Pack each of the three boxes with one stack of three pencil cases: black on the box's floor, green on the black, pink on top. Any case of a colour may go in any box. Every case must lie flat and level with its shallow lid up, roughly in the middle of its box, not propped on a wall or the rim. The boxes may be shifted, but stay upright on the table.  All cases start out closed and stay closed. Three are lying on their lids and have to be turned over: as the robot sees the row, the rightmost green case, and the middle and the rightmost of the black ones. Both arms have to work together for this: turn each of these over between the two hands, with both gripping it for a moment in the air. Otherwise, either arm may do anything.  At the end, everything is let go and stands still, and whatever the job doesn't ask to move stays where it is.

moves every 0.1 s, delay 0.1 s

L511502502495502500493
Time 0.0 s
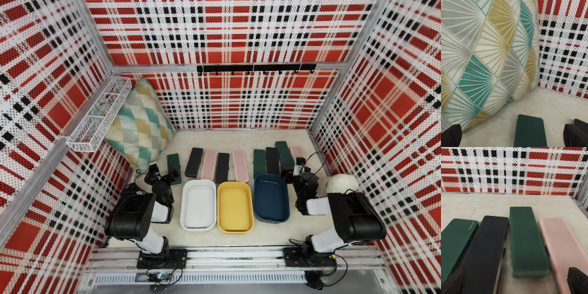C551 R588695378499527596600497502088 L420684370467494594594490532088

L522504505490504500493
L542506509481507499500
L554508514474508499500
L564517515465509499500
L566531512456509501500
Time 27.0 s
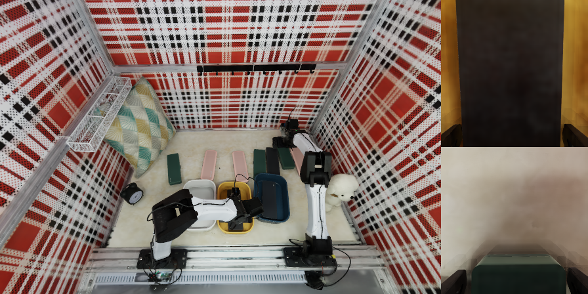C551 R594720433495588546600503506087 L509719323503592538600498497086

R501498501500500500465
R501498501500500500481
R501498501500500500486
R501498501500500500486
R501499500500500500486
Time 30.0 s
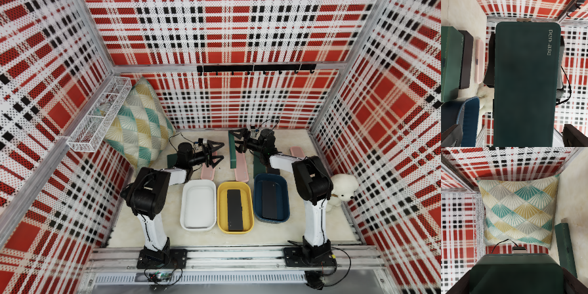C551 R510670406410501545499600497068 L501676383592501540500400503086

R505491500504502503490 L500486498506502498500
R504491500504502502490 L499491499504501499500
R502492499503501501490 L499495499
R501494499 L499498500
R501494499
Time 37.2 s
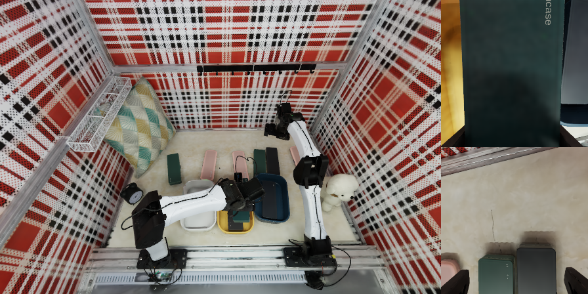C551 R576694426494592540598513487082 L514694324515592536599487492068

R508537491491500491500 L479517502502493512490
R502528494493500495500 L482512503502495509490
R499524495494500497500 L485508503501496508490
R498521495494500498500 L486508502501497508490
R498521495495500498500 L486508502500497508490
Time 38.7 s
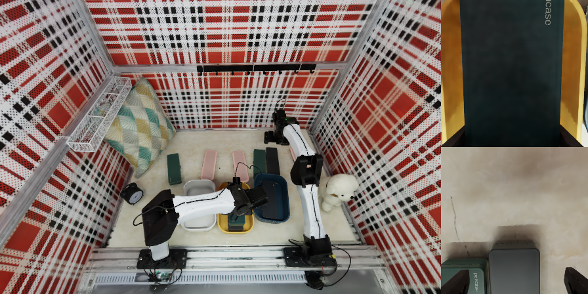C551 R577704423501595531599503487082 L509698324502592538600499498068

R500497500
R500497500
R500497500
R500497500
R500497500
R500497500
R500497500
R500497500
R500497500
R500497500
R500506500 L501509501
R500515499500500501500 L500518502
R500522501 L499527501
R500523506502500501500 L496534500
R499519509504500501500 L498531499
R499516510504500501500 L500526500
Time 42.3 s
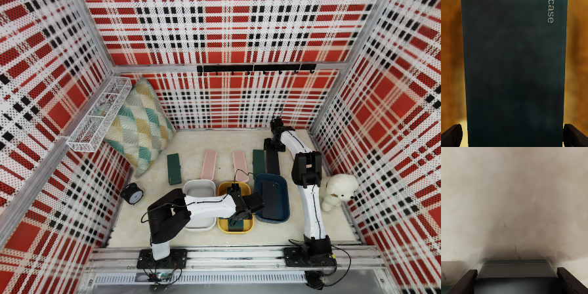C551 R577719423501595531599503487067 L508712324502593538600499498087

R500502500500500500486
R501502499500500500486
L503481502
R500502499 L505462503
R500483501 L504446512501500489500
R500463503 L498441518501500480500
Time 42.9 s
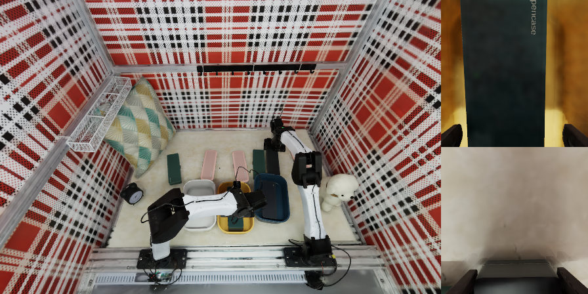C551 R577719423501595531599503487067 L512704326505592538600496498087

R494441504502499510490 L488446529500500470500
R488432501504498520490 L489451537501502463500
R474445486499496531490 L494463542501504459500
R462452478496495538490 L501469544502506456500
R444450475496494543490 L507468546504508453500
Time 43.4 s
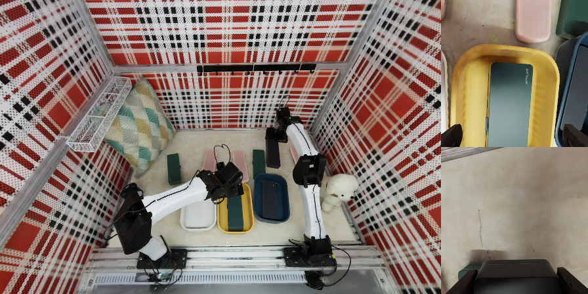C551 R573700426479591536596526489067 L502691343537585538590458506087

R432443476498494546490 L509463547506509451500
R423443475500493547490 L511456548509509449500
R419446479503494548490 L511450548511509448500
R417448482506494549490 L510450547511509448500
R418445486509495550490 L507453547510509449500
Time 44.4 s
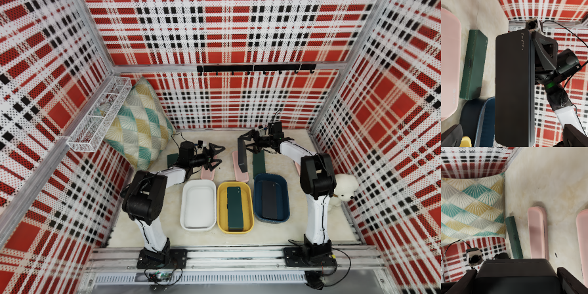C551 R523684410409528532525596488067 L500681383590512542510401507087

R459435494514496533490 L504463497511505487500
R475449496512497523490 L503470495510504492500
R488469498508498514490 L502478495508503494500
R496486500504499507490 L502483496507503496500
R498496500502499504490 L501485496506503497500
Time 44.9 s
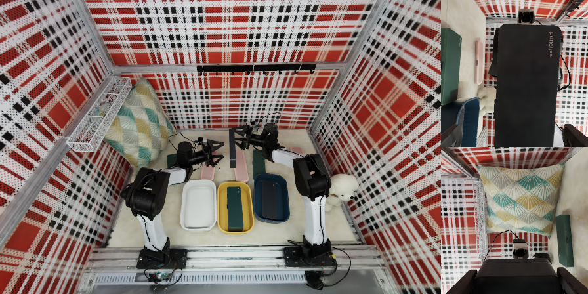C551 R513668409405499532498600499067 L501675383592501540500400502087

R498501500 L501488497505502498500
R498503501 L500491498504501498500
R498503501 L500493499503500499500
R499502500 L500496500
R499498500
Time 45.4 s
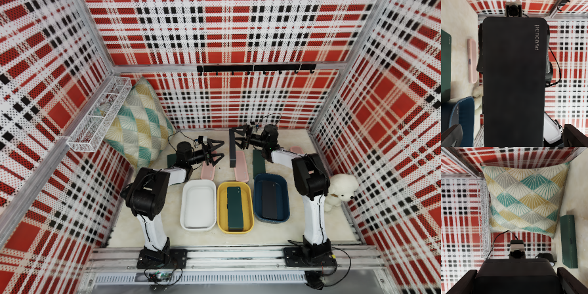C551 R513669409405497531497600499067 L501673383592497538498400498087

R499497500
R499498500
hold
hold
R499498500
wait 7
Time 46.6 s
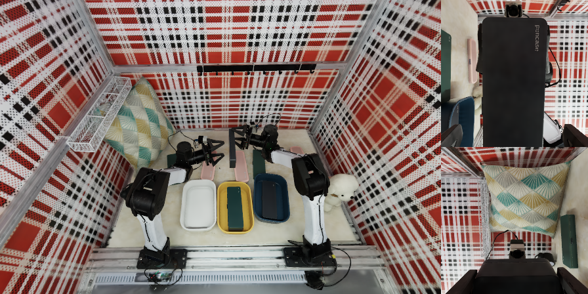C551 R512668409405497531496600500067 L501673383592498538498400498087

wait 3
L500498500
hold
L508498497
L517498494501500500500
L524498492
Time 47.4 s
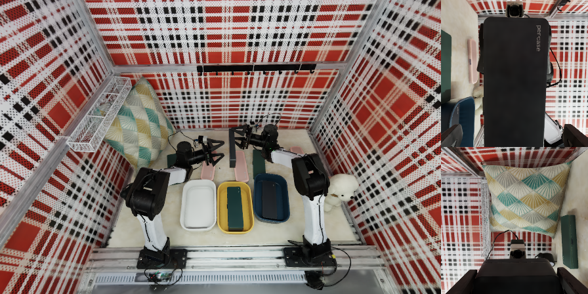C551 R512668409405496531496600500067 L502673383592498539498400498087

L529498490
L524498492
L517498496
L509498499
L504498501
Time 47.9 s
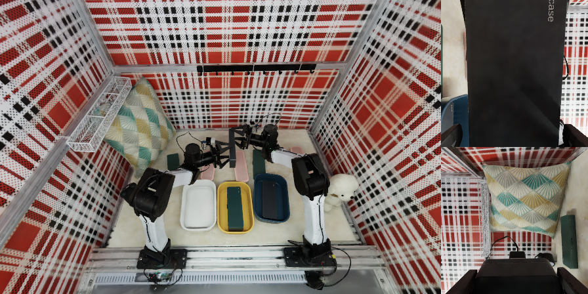C551 R512668409405497531496600500067 L511673379593498537499400498087

L502498501
L502498500
L502498500
L502498499
L502498499501500500465
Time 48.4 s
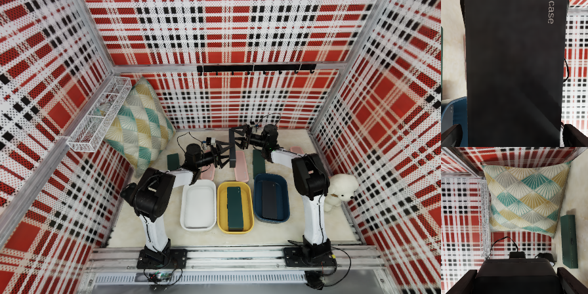C551 R512668409405497531496600500067 L511673380592498539499400498087

L501498499501500500465
L501498499501500500482
L501499499501500500485
L500499499501500500485
L500499499501500500485
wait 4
R500500500500500500521
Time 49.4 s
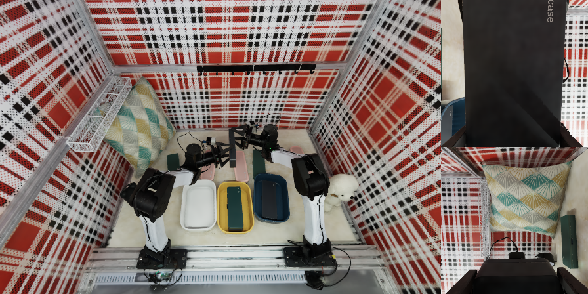C551 R512668409405497531496600500067 L512673380592498539499400497068

R501500500500500500521
R500500500500500500516
hold
L499502501
L499502501
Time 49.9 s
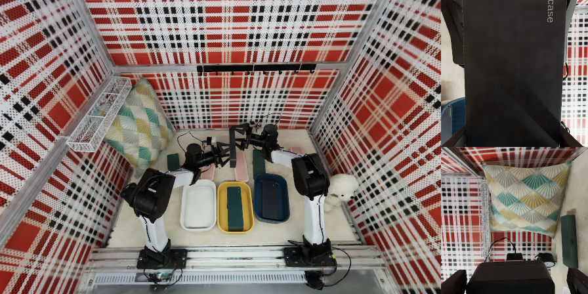C551 R512668409405497531496600500087 L512672379592497538499400496068

L499502501
L499502501
R512500502 L488502504
R523500505 L477502507
R534503506499501491500 L463505505498500508490
R543506506499502482500 L454508501498500517490
R544509499498502472500 L457514481497501527490
R540509490500501466500 L463519464496502534490
R536520481498500461500 L472529451494503539490
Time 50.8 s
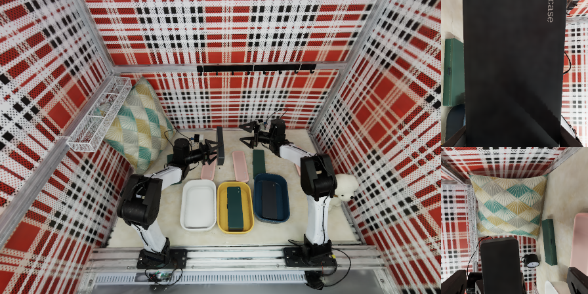C551 R527668412408516535517599500087 L494671379589514544518402494068

R534536475495501458500 L475538445492502542490
R534549471492502456500 L474546443491500544490
R536552469491503455500 L474549440490500546490
R536547468492503454500 L473546439490499546490
R534538468495502455500 L469543440491498546490
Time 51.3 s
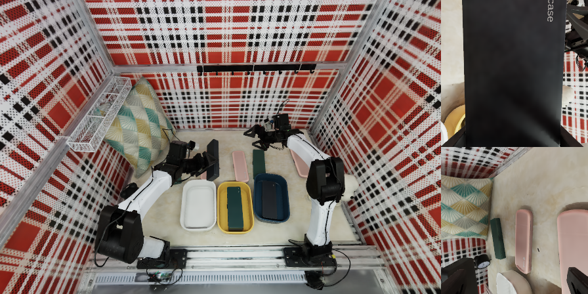C551 R537680405428560535562578494087 L485677359572555543562422495068

R534533469496502455500 L466541441491497546490
R535531472497503455500 L463540442491496547490
R537534474497504455500 L460544442491495548490
R538537475496504455500 L457545443491494548490
R536538476495505458500 L457546451493492545490
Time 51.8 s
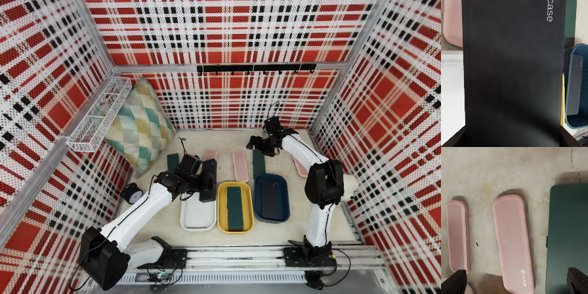C551 R545691397467588535592537493087 L478684338537583541592462494068

R534535480496505461500 L457545460494490543490
R528536485496504471500 L462542475496490532490
R524539488496504481500 L468539486497491522490
R520534491495503488500 L474528493497492514490
R514525495496502493500 L482516496498494509490
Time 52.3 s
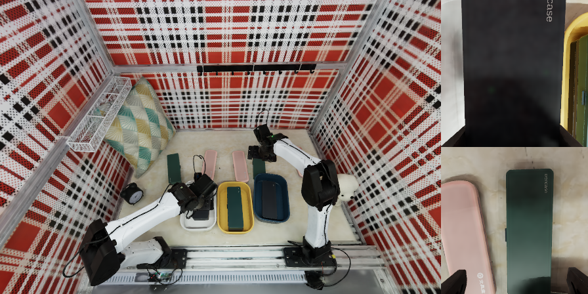C551 R551700392496594534599508490087 L470696327507592539600493499068

R509516498498502495500 L488508499499496507490
R508514498498501496500 L489508498498497506490
R508514496497501496500 L488509496497497507490
R508515495496501496500 L488509495496497507490
R507513495496501497500 L489509494496497507490
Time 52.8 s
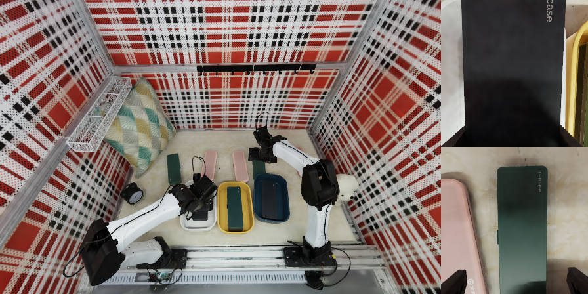C551 R552701392498594535599506490087 L470696328505591540600494501068

R506511496497501498500 L491507495497498505490
R504506497 L494503496498499503490
R502502498 L496501498
hold
hold
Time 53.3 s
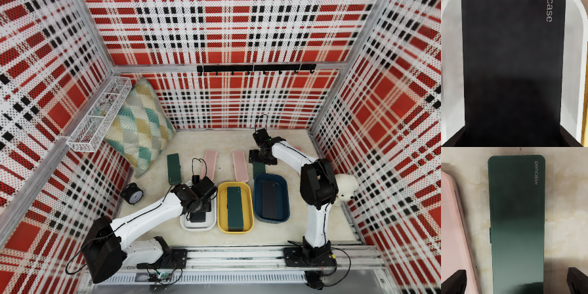C551 R553704391500595532599504489087 L467697326500593537600499503068

hold
hold
R501512500 L501512501
R501524500 L500526502
R500535501 L500539502
R499540504 L503543504
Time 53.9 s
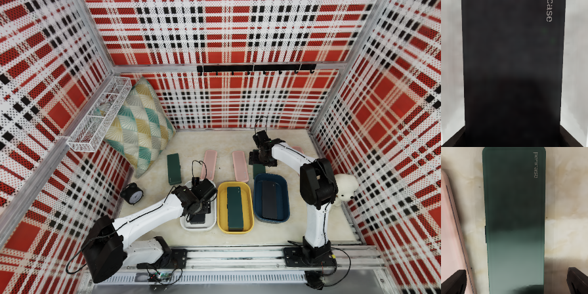C551 R554710389501595530599502489087 L465704325498593535600501503068

R497532507 L507536507503500497490
R497523509504499501500 L510529510504501496490
R496509511505499501500 L510519511505501496490
R496501510505500501500 L509514510505501496490
R497498508504500501500 L508507508504500497490
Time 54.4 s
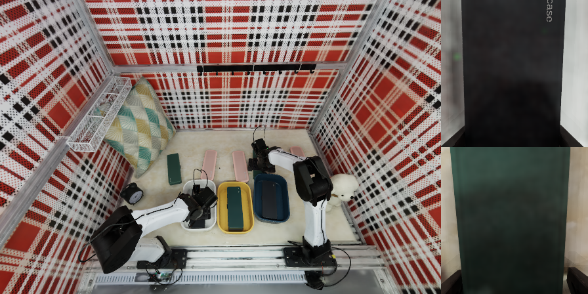C551 R554721390501595530599502490087 L466717325498593536600501503068

R498498505 L506503506503501497490
R499499503 L504502503
R498499502 L503501502
R499499502 L502501501
R499498502 L502500501
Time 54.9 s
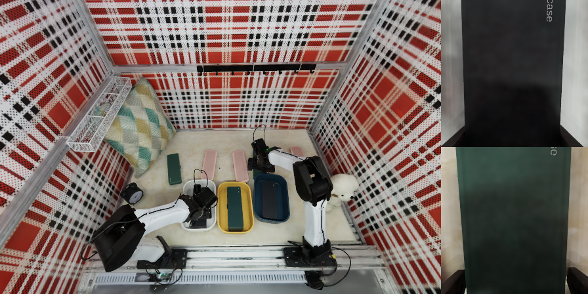C551 R553721390501595532599502490087 L467718327499593538600499503068

R499499501500500501465
R500499500500500500465
R499499500500500500482
R499499500500500500486
R500499500500500500486
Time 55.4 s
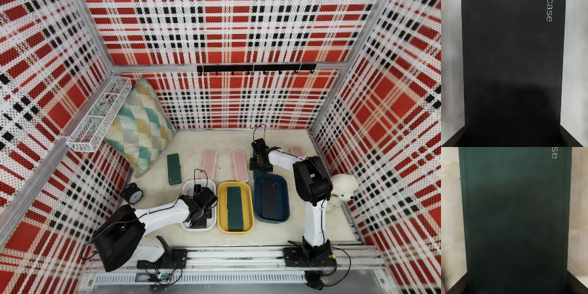C551 R553720391501595532599503490068 L467718327500592538600499503068

R501499501500500500486
L501500499499500500521
L501500499500500500521
L500500500500500500516
hold
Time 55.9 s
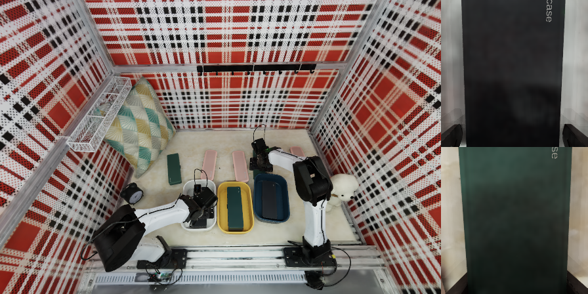C551 R553720391501595532599503490068 L467718327500592538600499502087

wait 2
R500481507
R501463515
R502438514 L501483501
R505424506499501501490 L502466502
R508440464496502500490 L500442511500498500500
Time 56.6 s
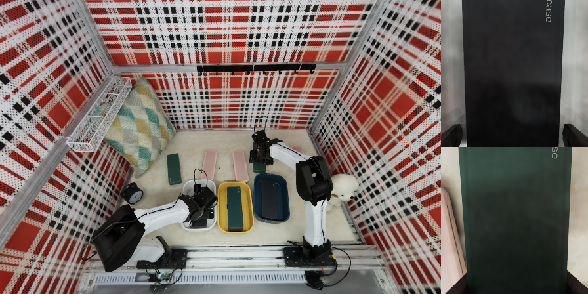C551 R553705398500594535599504490068 L467715327500593538600499502087

R509454428495502500490 L496427518500497500500
R510470402496503500490 L476439532498496501500
R504478399498503500490 L458457541496496504500
R501485406501504501490 L446483547495497505500
R504489410502505501490 L449497552494500504500
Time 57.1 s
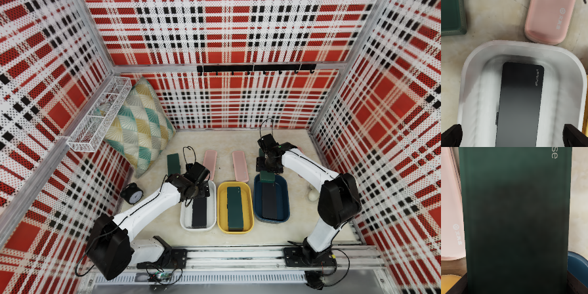C551 R556693364501595530599502490068 L458692344497591541599496515087

R506499418502506501490 L454503557496503502500
R507506424502507501490 L458501564499503501500
R507517450501507501490 L460498570502503500500
R506524472500507500490 L459498573503503499500
R505517492501507500490 L463506566503502499500
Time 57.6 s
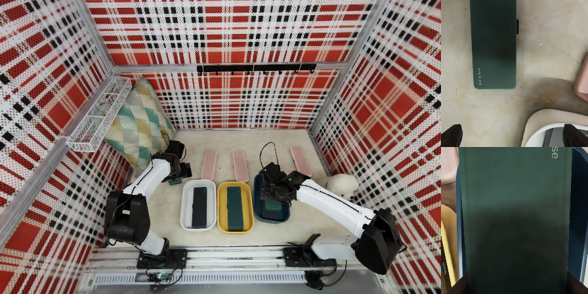C551 R557697336501596529599502488068 L436695367493593535598500522087

R501508501503505501490 L467515557503502499500
R498501504504503502490 L482521537502503499500
R499500503503502501490 L493523524502503499500
R500501501502502500490 L501513515503503499500
L502506511503502499500
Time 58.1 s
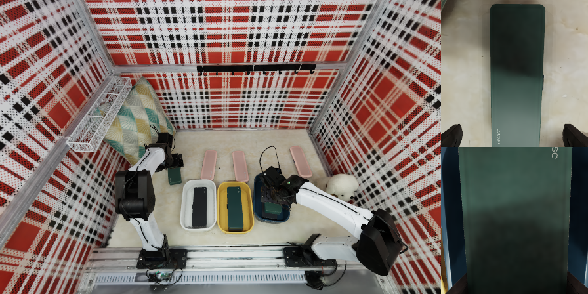C551 R557699337502595530599503485068 L427702381493593536598499522087

L502505506
L502505504
L501506502
L501506502
L501506501
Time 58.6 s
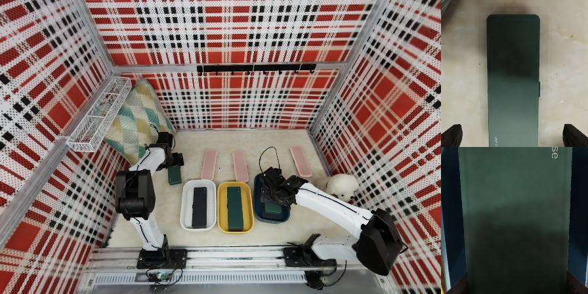C551 R558699337503595531599503484068 L427702382494592538598498521087

L501505501
L500503500
hold
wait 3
R500509499 L499512499
R501518498 L499524499
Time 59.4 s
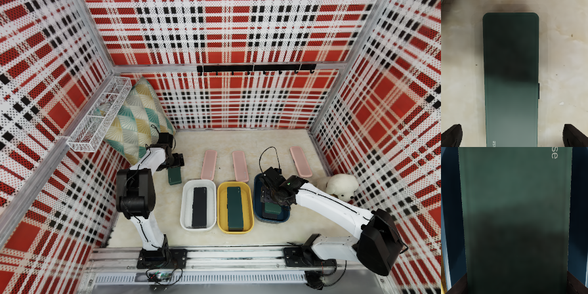C551 R558699337503595532599503484068 L428704382494592538598498520087

R501526499 L499535499
R499528501 L499539502
R496525505 L499531506
R495523506 L499522509504500501500
R495517506 L499508510505500501500
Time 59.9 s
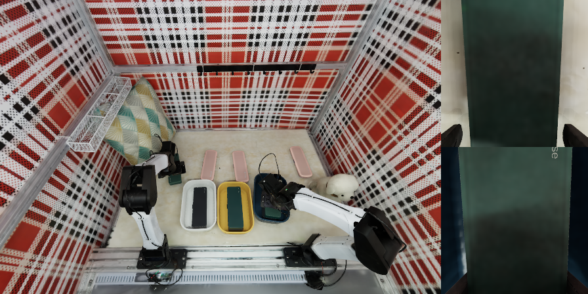C551 R559710335503595530599502484068 L427719380494594534598498520087

R496513506 L499501509505499501500
R497508505 L499497506503499501500
R497505504 L499498504
R498504502 L499498502
R499504501 L499498502
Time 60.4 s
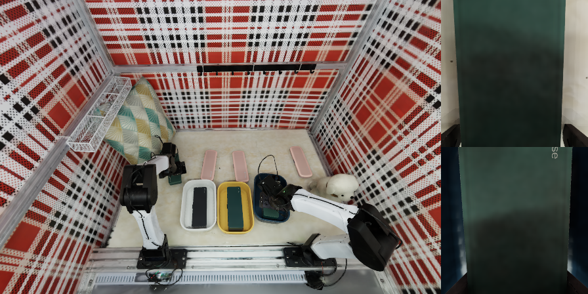C551 R558712336502595532599504484068 L427720381494593537598498520087

R500504500 L499498502
R500504500 L499498502
R500503500 L500499502501500501465
L500499502501500500465
L500499502501500500482
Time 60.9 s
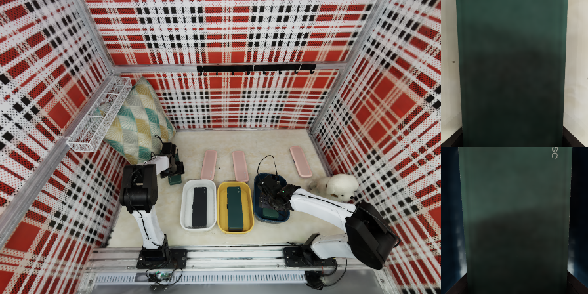C551 R558713336503595532599503484068 L427720381493593537598499521067

L500499501501500500485
L500499501501500500485
L500499501500500500485
R500500499500500500521
R500500499500500500521
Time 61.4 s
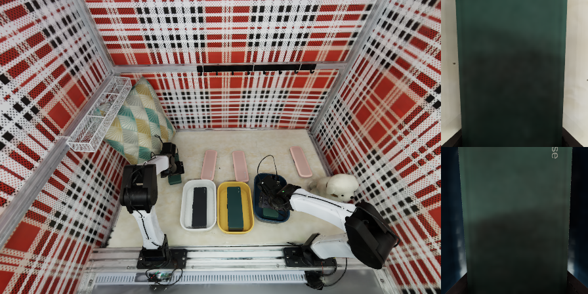C551 R558713336503595532599503484072 L427720382493592537598499521067

R500500499500499500516
hold
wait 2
L505483502
L510466504
R499481502 L519443501501501500490
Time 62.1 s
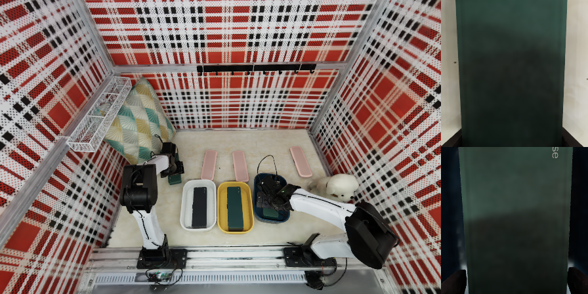C551 R558713336503595532599503484087 L427717382493593536598499521067

R498462504 L527428494501503499490
R510444520500498501500 L536430469501504499490
R523436533500497501500 L541438449500504499490
R548457544498496499500 L542462428498505500490
R559479547496492497500 L541483417496505500490
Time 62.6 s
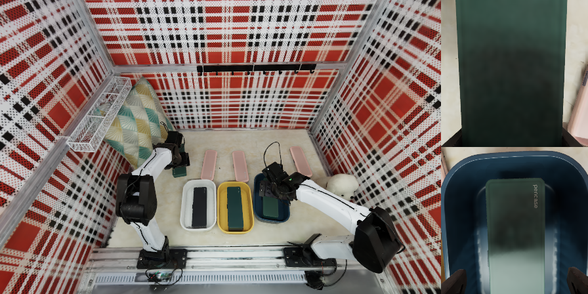C551 R563694348501593536598506482087 L443693375497591542599497513067

R563498549495488497500 L537496414495504500490
R560504554496485498500 L535497418497503500490
R556500561499483500500 L535495422499502500490
R555496569503483502500 L534495423500501500490
R555495571504483502500 L528505430499499501490
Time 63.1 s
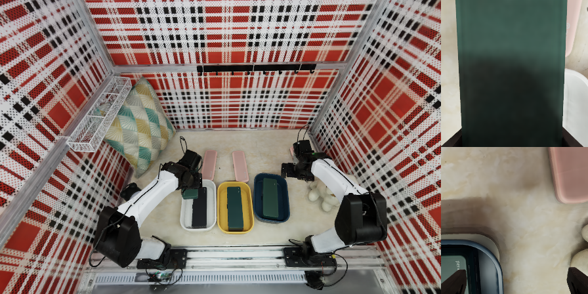C551 R593696369503596528599501486087 L461690343503592538600497500067

R557497570504484502500 L521515438499498501490
R552505563504485501500 L507524460499495502490
R547513554502487502500 L497527478500493501490
R528522533501489502500 L493517494501493500490
R513526519501492502500 L495507500503495499490
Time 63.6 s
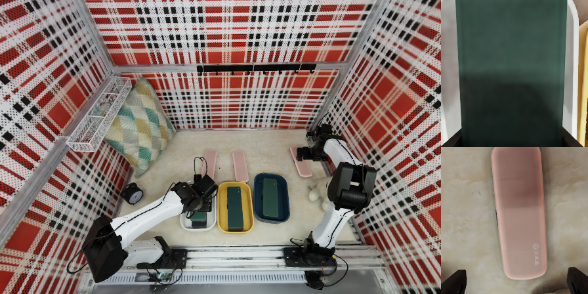C551 R616700393500595531600501497087 L467698326501594535600499499067

R501518507501494503500 L498499503503497499490
R497509507502496503500 L498499502503498500490
R498505507502497503500 L496500500
R499504505501498502500 L496500500
R499505504 L497500499
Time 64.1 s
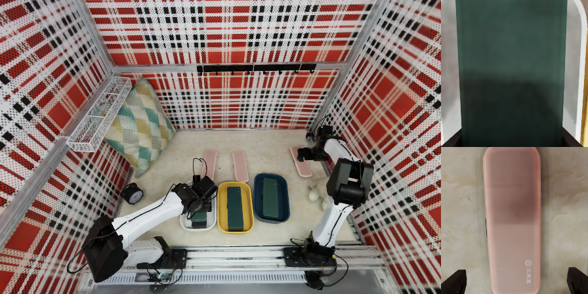C551 R616703394499595531600501502087 L468698327501593537600498502067

R499505504 L497500499
R500504504
R500501503
R500498503
R501496503
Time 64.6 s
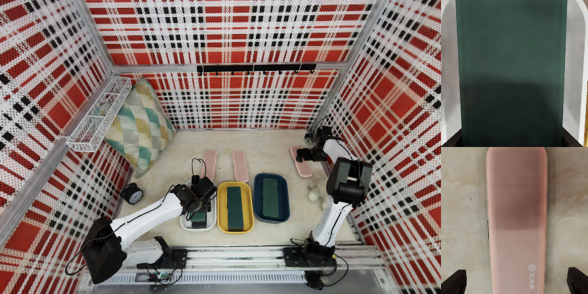C551 R616705394496595531600503503087 L467698327501593538600499502067

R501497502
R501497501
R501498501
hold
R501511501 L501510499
